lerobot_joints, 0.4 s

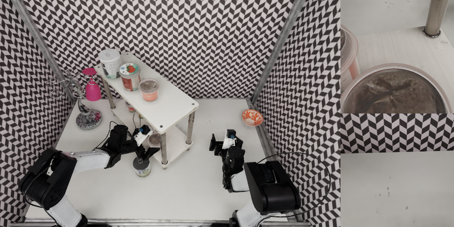R joints 4 91 14 68 5 2, 377 -297 127, 98 -4 -18, -4 -100 0, 90. L joints -25 98 43 25 31 18, 358 38 116, 45 -79 -43, -87 -49 -1, 89. Camera -107 -48 883, 64 0 -77, 0 -100 -1
{"right_j1.pos": 3.6, "right_j2.pos": 91.0, "right_j3.pos": 14.1, "right_j4.pos": 67.5, "right_j5.pos": 5.4, "right_j6.pos": 1.5, "right_grip.pos": 100, "left_j1.pos": -25.5, "left_j2.pos": 97.6, "left_j3.pos": 43.4, "left_j4.pos": 25.0, "left_j5.pos": 30.7, "left_j6.pos": 17.6, "left_grip.pos": 99}

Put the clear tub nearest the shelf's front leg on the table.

{"right_j1.pos": 3.6, "right_j2.pos": 91.0, "right_j3.pos": 14.1, "right_j4.pos": 67.5, "right_j5.pos": 5.4, "right_j6.pos": 1.5, "right_grip.pos": 100, "left_j1.pos": -27.2, "left_j2.pos": 100.4, "left_j3.pos": 45.5, "left_j4.pos": 27.0, "left_j5.pos": 28.5, "left_j6.pos": 15.7, "left_grip.pos": 99}
